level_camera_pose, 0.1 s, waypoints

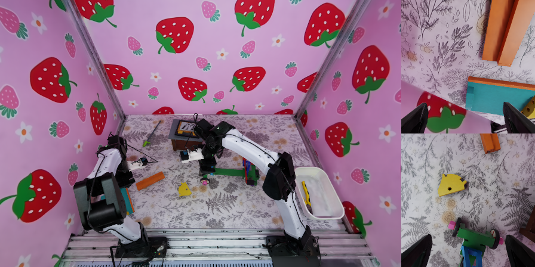R -13 739 423, -39 92 -7, -23 -2 97, 92. L -369 804 395, -21 98 3, 52 14 -84, 91. Camera 885, -1 77 64, 100 1 0
R497685356461592493477498597092 L408701349479598503552514416091

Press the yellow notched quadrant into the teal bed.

R489695348462591483460500592093 L399701343473596491550506413091
